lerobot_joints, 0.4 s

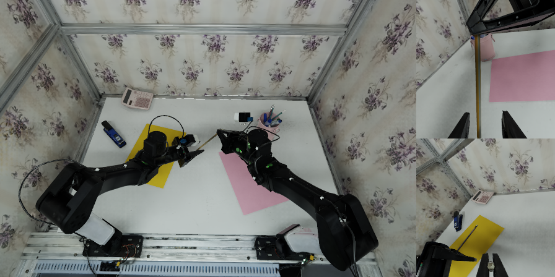R joints 27 78 40 24 -13 28, 353 -73 223, 74 64 -21, 48 -72 -50, 4. L joints -31 91 40 34 30 23, 329 9 158, 46 -84 -28, -88 -40 -24, 31. Camera -118 -30 868, 57 0 -82, 1 -100 1
{"right_j1.pos": 27.2, "right_j2.pos": 77.8, "right_j3.pos": 40.2, "right_j4.pos": 23.9, "right_j5.pos": -12.8, "right_j6.pos": 28.2, "right_grip.pos": 4, "left_j1.pos": -31.1, "left_j2.pos": 91.5, "left_j3.pos": 39.9, "left_j4.pos": 33.5, "left_j5.pos": 29.6, "left_j6.pos": 23.0, "left_grip.pos": 35}

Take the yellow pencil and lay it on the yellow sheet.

{"right_j1.pos": 27.2, "right_j2.pos": 77.8, "right_j3.pos": 40.2, "right_j4.pos": 23.9, "right_j5.pos": -12.8, "right_j6.pos": 28.2, "right_grip.pos": 0, "left_j1.pos": -33.7, "left_j2.pos": 100.4, "left_j3.pos": 46.5, "left_j4.pos": 36.9, "left_j5.pos": 26.0, "left_j6.pos": 21.5, "left_grip.pos": 36}
